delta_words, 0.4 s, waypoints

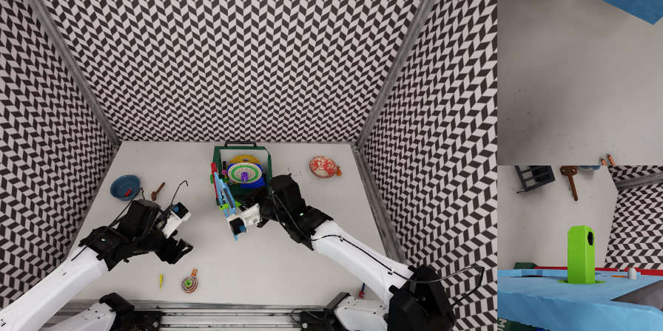R -25 645 395, -76 45 48, -21 -86 46, 20. L -202 730 311, 47 81 35, 73 -13 -68, 74. Camera 870, 0 77 64, 100 0 0

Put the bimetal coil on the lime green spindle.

R right 0 close 20 L right 15 down 26 near 83 tipnear 22 ccw 9 tipleft 24 open 1
